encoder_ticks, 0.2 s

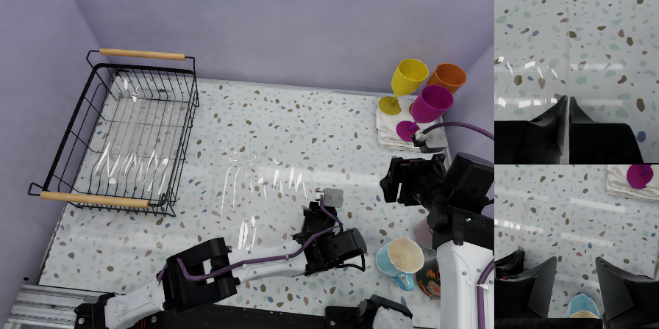R joints -19 61 56 -37 -20 -16, 296 -350 201, 77 9 -63, 11 -99 -1, 56. L joints -74 140 104 -16 -60 -46, 282 -189 35, 92 -6 -40, -7 -100 -2, 4. Camera 5 -14 867, 44 1 -90, 1 -100 0
1832,2737,2684,1627,1826,1869,56,1201,3639,3236,1868,1365,1522,4

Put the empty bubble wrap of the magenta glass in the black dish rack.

1832,2737,2684,1627,1826,1869,56,1201,3629,3233,1863,1364,1524,0
